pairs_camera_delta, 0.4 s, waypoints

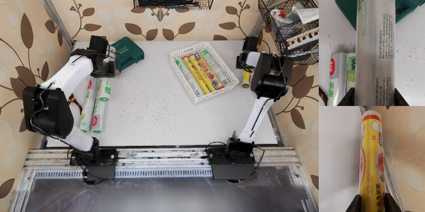R 490 -232 1010, 48 -8 87, 88 7 -47, 33. L -244 -156 862, -3 2 100, 100 -1 3, 47. Camera 839, 0 -48 -88

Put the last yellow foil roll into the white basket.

R: position x=-84 y=-31 z=-67 rotation rx=+0.7 ry=-12.7 rz=-12.7 grip=-5 | L: position x=+3 y=+2 z=+7 rotation rx=-0.9 ry=+1.2 rz=+0.0 grip=-12
